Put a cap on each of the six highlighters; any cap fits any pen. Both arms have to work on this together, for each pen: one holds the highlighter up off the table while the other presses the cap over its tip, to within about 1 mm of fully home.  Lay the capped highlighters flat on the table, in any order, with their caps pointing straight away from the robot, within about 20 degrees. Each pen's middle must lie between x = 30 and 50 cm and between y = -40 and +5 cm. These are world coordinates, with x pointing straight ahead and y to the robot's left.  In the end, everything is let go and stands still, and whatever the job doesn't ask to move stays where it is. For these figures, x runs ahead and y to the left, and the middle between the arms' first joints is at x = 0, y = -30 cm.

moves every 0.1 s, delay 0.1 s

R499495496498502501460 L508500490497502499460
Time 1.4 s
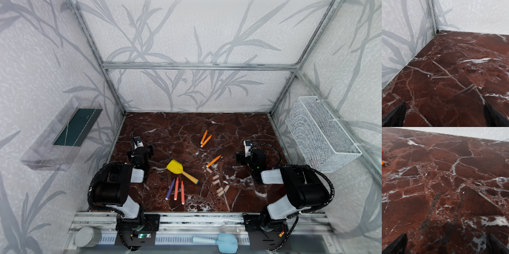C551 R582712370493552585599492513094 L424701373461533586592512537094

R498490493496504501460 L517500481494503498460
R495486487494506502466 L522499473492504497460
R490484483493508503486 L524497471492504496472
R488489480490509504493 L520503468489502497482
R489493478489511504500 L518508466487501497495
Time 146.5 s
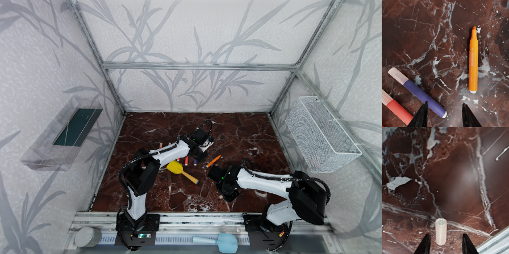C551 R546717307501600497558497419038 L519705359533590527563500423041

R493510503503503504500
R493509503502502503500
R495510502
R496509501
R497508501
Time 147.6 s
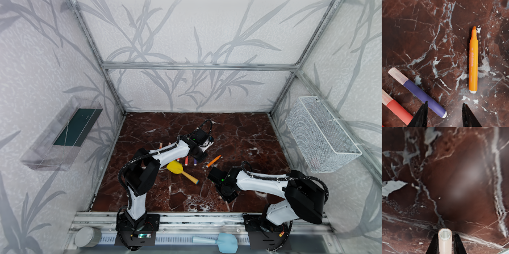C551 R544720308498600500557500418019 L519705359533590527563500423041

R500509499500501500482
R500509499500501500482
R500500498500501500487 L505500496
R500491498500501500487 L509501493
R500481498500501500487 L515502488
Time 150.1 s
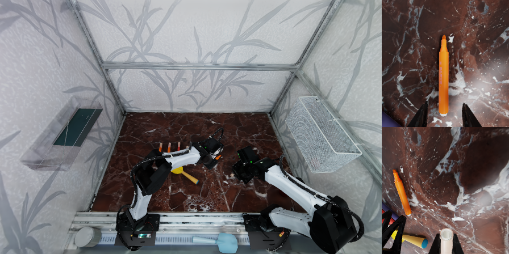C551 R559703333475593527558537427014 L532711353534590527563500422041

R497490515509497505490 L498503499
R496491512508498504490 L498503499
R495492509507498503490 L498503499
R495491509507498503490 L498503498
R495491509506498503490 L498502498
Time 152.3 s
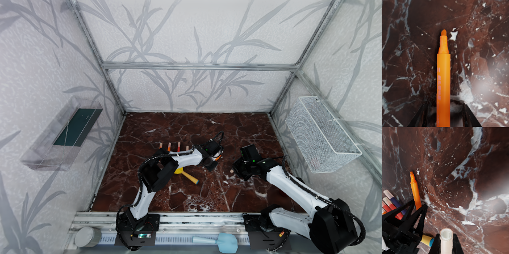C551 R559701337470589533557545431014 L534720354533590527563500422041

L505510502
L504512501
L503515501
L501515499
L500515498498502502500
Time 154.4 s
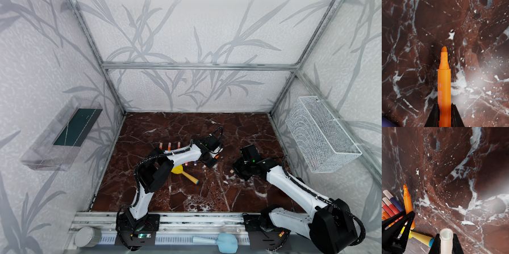C551 R559701337470589533557545431014 L531711354534592519563493422014

R478503536503502503490 L469471477481505482490
R475504542505503505490 L472482473481506483490
R473502543506503505490 L480484474484507484490
R471500544507503506490 L482483476486507484490
R471499543507503506490 L485480480488507484490
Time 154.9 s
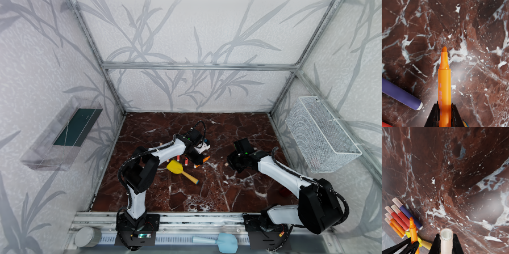C551 R552703349469588535554547430014 L517709349548588499561466428014

R473500539506503505490 L487478483490506484490
R478500531505502504490 L491478485492505486490
R478500522505502503490 L497478486496505489490
R478500513504502503490 L502477489498505491490
R478501509503502502490 L504478490500504492490
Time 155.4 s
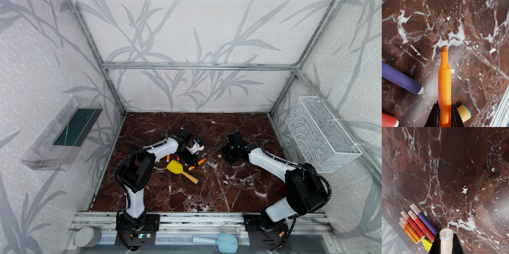C551 R544703361465585539550552431014 L511709346556582487555452432014

R482502508503502502490 L503478492500503493490
R485502508503503501490 L503479493500502494490
R487502507503502501490 L503479494501502494490
R487502507503502501490 L502482495501502495490
R487502507503502501490 L501489496500501497490
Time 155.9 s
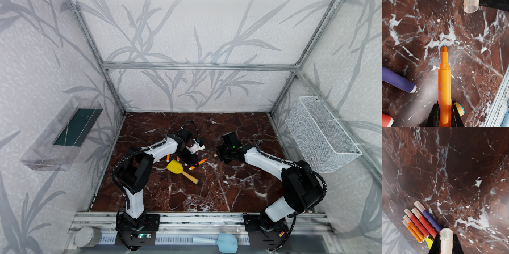C551 R539702362464584541548554431014 L512705345559580486551450430014

R488502507503502501490 L499498497
R490502506 L499502499
R493502506 L499502500
R495502506
R495502505
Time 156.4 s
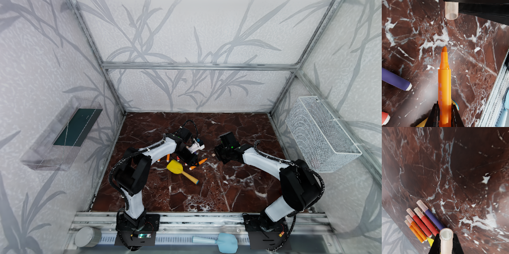C551 R537702362463583542547555431014 L512703344561578486550448430014

R495502505
R496502504
R498500503
R499499502
hold
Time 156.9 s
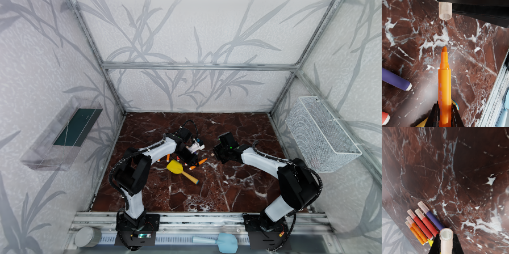C551 R536703363464582544546557432014 L512703344561578486550448430014

hold
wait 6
R496501496
R494502494
R493502493
R494502493
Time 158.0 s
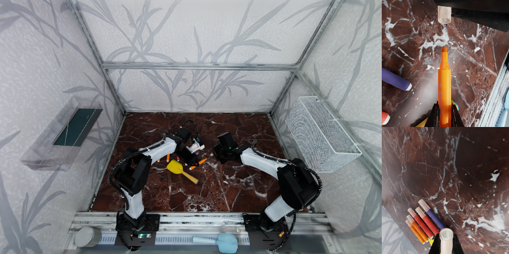C551 R534703363463582544547557432014 L512703344561578486550448430014

R496503494
R496503494
R496503494
R499503495
R501503496
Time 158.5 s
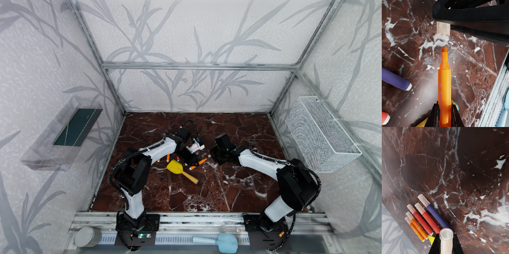C551 R530703361463582544547557433014 L512703344561578486550448430014

R503503498
R504503498
R503503498
R503503498
R503503498
R503503497
R503503497
R503503497
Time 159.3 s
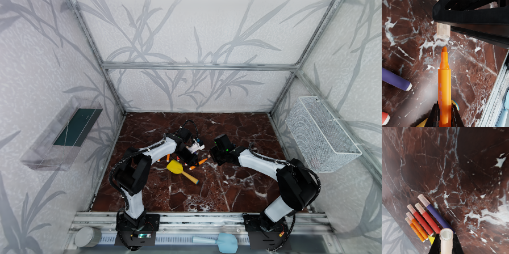C551 R530703360464582544546557432014 L512703344560578485550448430014

R501500499
R501499500
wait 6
R499499499
R498500498
R497500498
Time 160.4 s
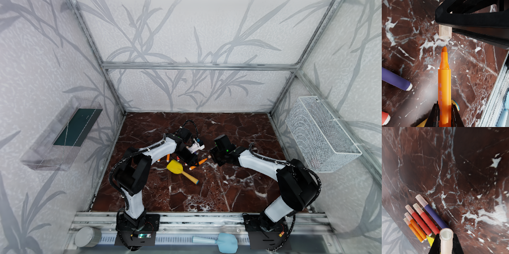C551 R531704360464582544546557432014 L512703344560578486550449430014

R496501497
R494500495
R492500494
R490500493
R486500490
R481500486
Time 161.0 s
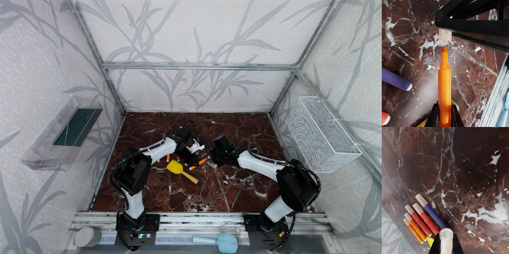C551 R530704359467582546547557432014 L512703344560578486550449430014

R477499484498498502490
R471497479496494506490 L506494508505501497490
R467495476494490509490 L512488514508501494490
R463494474493486510490 L515485519510501492490
R464494473493485510490 L518481522512500490490
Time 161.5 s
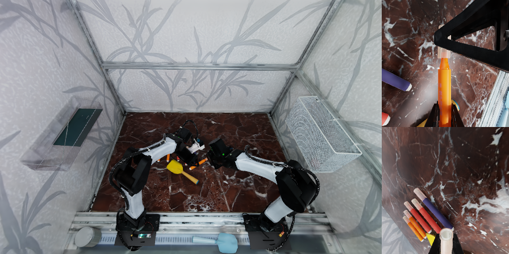C551 R526704356466582545545557431014 L512703344561578485549449429014

R460493470493483511490 L521478525513500489490
R457492468492482512490 L524476528515501487490
R455491466491481513490 L525474530516501487490
R453491464491480514490 L526472532517500486490
R453491463491479513490 L527471533517500485490
R456492464491479512490 L527470533518501485490
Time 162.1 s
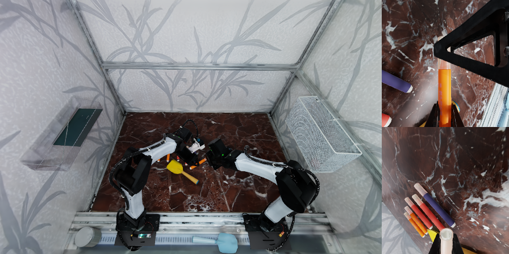C551 R524703355463582544544557431014 L513703345561578486549449429014

R454492462490478513490 L529469535519501484490
R453491461490478514490 L530468536520501483490
R453491461490478514490 L529468536520501483490
R453491461490478514490 L529468537520501483490
R453491461490478514490 L529468536520501483490
R453491461490478514490 L530468536520501483490
R453491461490478514490 L530468536520501483490
R453491461490478514490 L530468536520501483490
R453491461490478514490 L529468537520501483490
R453491461490478514490 L529468537520501483490
R464494470493483510490 L522476528515500488490
R475496479495488506490 L515484519510500492490
R486499489498493501490 L507493510504499496490
R498501498500498497490 L499501502499498501490
R499501499500499497490 L499502500
R498501498500498497525
R497501497500498498525
R497501497500498498520
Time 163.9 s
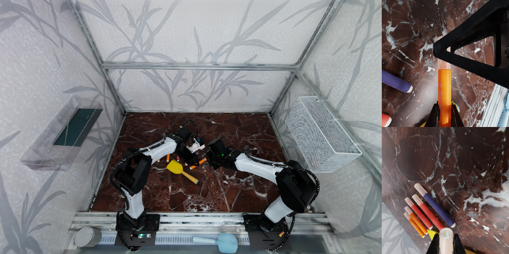C551 R524703355463582544544557431038 L513703345561578487549449429014

R498501498 L500501498
R499501499 L500501498
R499501499 L500501498
R506492497 L498503502500496503490
R514483495 L496505505502491505490
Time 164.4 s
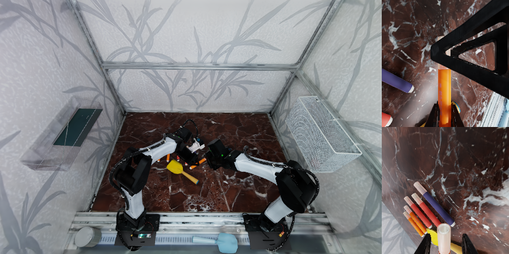C551 R524703354463582544545557432038 L513703345561578487551449430014

R516480495 L498507512503485508490
R515481495 L500507516505482509490
R516489495 L505503521507480510490
R517495493 L506502524508479510490
R519497490497499499500 L505502526508477510490
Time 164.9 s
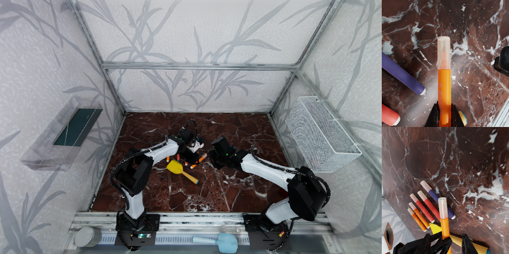C551 R529696353464581546546559433038 L513707350552586501569460440014

R522497486497499499500 L506502529509477510490
R524498484496499499500 L507502532509476510490
R525498483496499499500 L507501532509476510490
R526499483496499499500 L506501532510476510490
R526500482496498499500 L505500531510476510490
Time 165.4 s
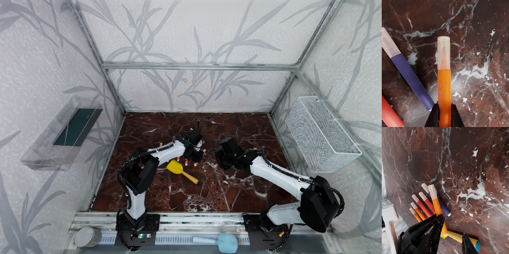C551 R536691350464581547545559433038 L515710357538591518585473455014

R526500482496498499500 L504501530510476511490
R525500482496498499500 L503502530509476511490
R516503485496498499500 L501505527509476512490
R509506489496498499500 L498508523508476512490
R503509492495498500500 L495511518507477512490
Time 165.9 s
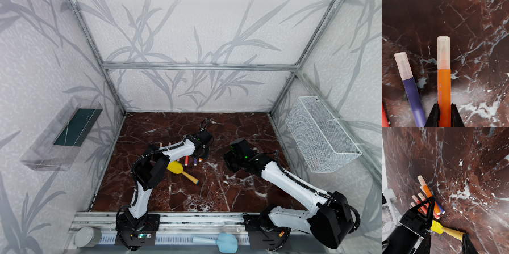C551 R545688345464580547546559434038 L520713367520592534596487477014

R502510494495498500500 L494512515507478512490
R502509495496499500500 L492511511506484510490
R502509495496499500500 L491509507505490507490
R501508496497499500500 L491506504503494505490
R501505498 L492505504503496503490
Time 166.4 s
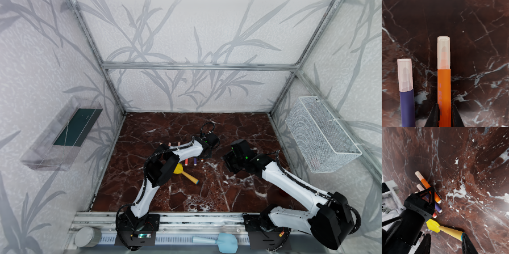C551 R545689344464582545547557433038 L520719370505591541600497495014

R500503499 L493506503502497503490
L494507503502498503490
L494507502502498504490
L493507501501498504490
L493507500501498504526
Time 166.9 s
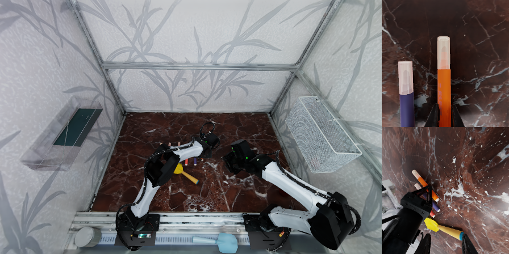C551 R545690343463582544547557432038 L520719371504590543600497496014

L493507499501499504526
L493507499500499504521
L493506500501499504500
L494500500501499503500
L495496498
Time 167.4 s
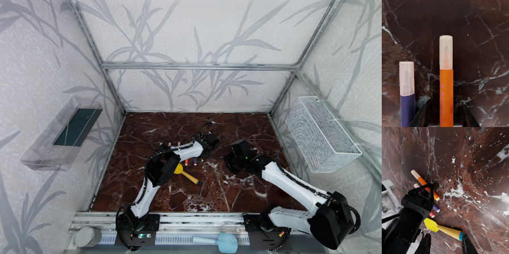C551 R545690343463582543547556432038 L519720371503590543600498497038

L496488496
L497479495
L497470494
L498460493
L498449492
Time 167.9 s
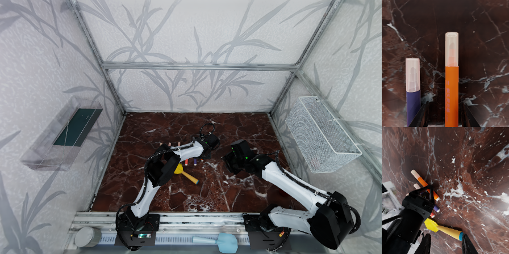C551 R545690343463582543547556432038 L518720370499591542600502498039

L498439492503500498500
L494433488503500497500
L490435486503500497500
L487441484502500498500
L490455488
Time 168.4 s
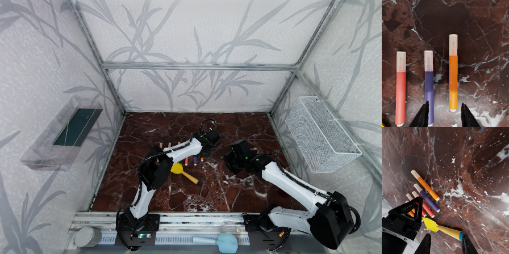C551 R545690343463582543547556432038 L516705366500591542600502497039

L491462489
L492465490
L493463491502500498500
L494460492503500497500
L496462493504500497500
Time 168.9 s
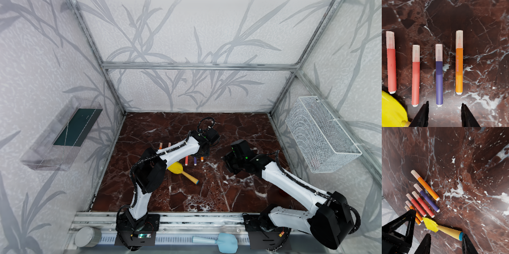C551 R545690343463582543547556432038 L513699362498591540600503497039

L496465494503500497500
L497467495503500497500
L496468495503500497500
L496467495503500496500
L497468495503500496500
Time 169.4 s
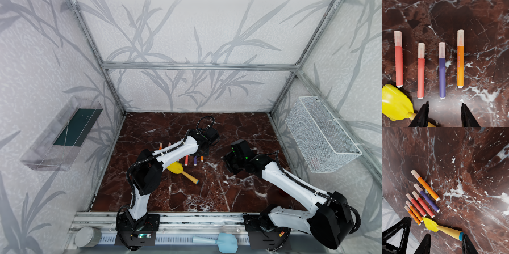C551 R545690343463582543547556432038 L511695361498591540600503497039

L498471497503500496500
L499474498503500497500
L500476498503500497500
L500476499503500496500
L500477499503500496500
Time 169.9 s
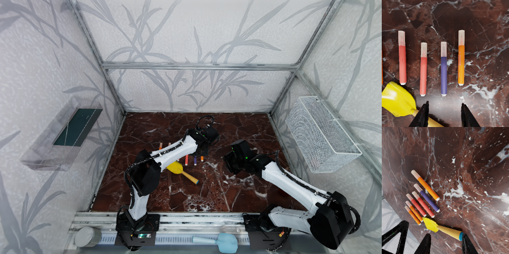C551 R545690344464582543547557432038 L511692360498591540600503497039

L500479499503500497500
L500486500502500498500
L500495499
L500502499
L500503499
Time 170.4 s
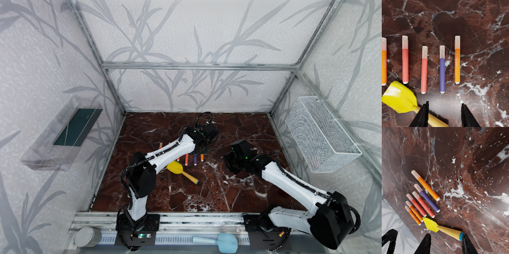C551 R545690344464582544547557432038 L511686360501590543600500497039

L500503500
L500503501
L500503501
L500502501
L500503501
L500502501
L500502501
L500502501
L500502501
L500502501
L500502501
L500502500
L501502500
L501502500
L500502501
L500502500
L500502500
L501502500
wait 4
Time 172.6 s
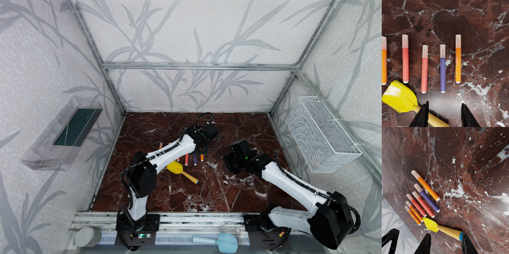C551 R545690344464582544547557432038 L511687360501590543600501497039

hold
hold
hold
hold
hold
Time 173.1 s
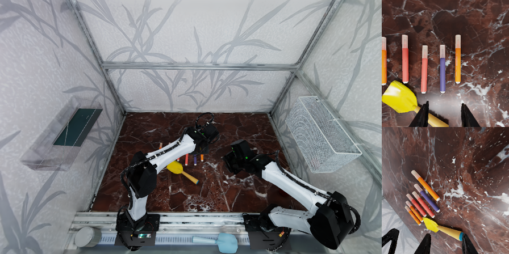C551 R545690344464582544547557432038 L511687360501590543600501497039

done
